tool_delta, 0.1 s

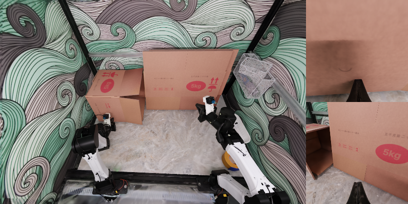R 243 601 466, -44 17 88, 89 -1 45, 0. L -329 854 538, 11 26 96, 99 -1 -11, 0. Camera 911, -2 77 64, 100 2 0

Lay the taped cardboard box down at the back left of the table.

R500500500 L500494511504500499500
